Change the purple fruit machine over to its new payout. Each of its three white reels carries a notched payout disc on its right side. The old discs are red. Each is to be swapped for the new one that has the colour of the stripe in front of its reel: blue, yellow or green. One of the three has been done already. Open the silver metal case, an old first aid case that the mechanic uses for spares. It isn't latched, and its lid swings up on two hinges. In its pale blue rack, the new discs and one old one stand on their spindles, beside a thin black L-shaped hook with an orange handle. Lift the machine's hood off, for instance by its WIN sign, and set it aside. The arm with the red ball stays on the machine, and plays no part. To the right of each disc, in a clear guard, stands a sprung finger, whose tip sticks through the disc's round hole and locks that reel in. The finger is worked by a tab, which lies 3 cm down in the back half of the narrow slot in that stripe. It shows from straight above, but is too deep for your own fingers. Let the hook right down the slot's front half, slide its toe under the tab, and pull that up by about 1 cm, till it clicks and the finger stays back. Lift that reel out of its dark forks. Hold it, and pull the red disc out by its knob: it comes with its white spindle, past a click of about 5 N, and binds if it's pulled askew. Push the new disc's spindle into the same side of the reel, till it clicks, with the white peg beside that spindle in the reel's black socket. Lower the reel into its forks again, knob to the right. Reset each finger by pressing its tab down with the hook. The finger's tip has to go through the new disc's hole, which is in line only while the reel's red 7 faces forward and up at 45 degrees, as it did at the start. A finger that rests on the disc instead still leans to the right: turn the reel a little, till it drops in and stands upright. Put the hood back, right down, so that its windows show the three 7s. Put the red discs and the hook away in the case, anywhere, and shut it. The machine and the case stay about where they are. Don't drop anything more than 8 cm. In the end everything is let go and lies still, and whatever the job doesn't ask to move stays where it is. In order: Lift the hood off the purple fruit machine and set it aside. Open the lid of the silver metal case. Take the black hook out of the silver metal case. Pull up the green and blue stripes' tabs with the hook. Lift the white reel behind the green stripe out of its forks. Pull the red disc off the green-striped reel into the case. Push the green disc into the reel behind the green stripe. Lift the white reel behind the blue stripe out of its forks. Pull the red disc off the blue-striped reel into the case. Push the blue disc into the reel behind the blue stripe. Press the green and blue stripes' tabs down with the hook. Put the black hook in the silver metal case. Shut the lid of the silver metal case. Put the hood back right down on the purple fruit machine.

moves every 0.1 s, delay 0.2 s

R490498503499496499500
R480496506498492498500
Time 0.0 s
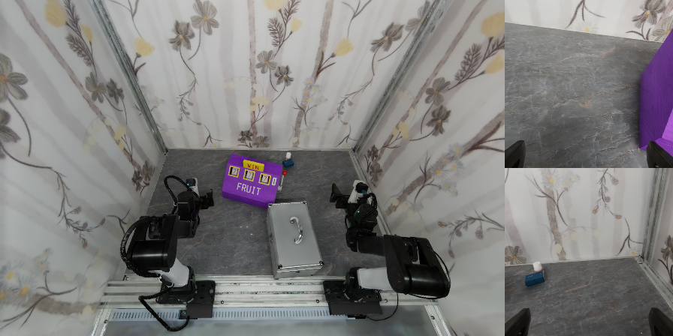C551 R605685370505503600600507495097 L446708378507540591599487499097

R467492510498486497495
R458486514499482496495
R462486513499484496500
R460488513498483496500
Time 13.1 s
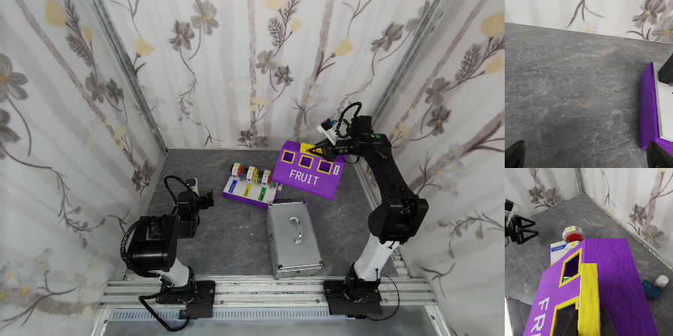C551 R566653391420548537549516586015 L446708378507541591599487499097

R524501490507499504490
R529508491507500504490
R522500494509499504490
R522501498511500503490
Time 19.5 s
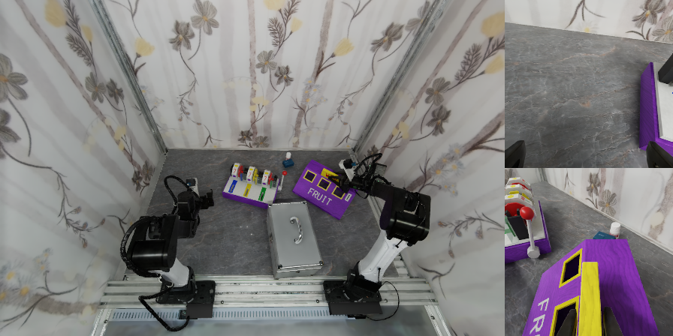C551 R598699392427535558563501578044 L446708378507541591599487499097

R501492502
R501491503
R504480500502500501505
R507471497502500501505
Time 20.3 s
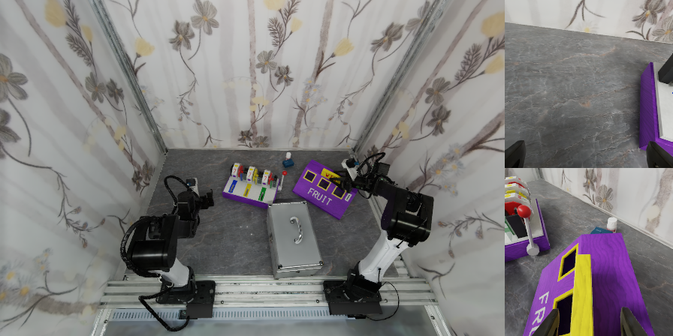C551 R601694391428537559565503576053 L446708378507541591599487499097

R477468462492506502500
R476481460488509502500
R474488461486510503500
R474490461485510503500
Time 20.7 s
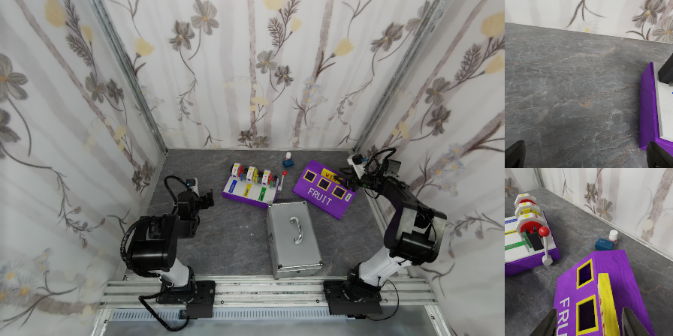C551 R598680381432538562569504573053 L446708378507541591599487499097

R482492472488509502500
R482493472488510502500
R480496468487510503500
R476497461485511503500
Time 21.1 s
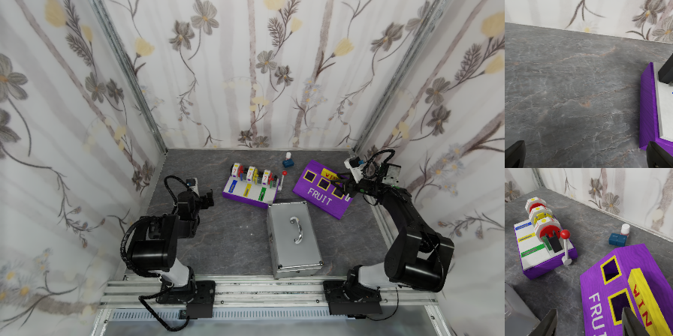C551 R591676372436544564574511567053 L446708378507541591599487499097

R482495469489509503500
R483496470489510503500
R482501467487512503500
R477502461485512503500
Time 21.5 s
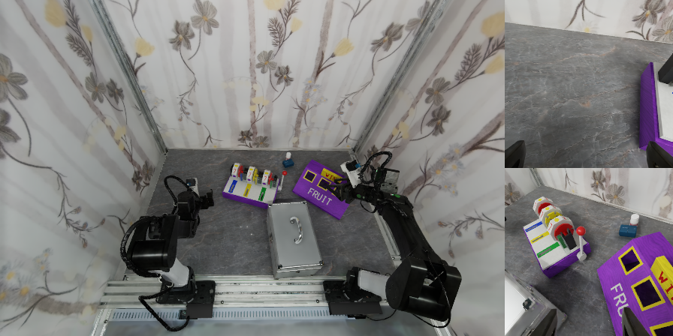C551 R584673363440548564578518561053 L446708378507541591599487499097

R484500469489511503500
R486501471489512503500
R485506469487513504500
R479506463485513504500
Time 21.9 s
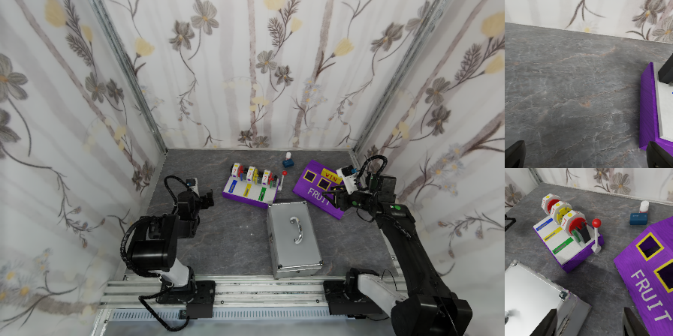C551 R577670352444553564582525551053 L446708378507541591599487499097

R487503471489512503500
R489504472489514503500
R488506471488515503500
R483505465487515504500
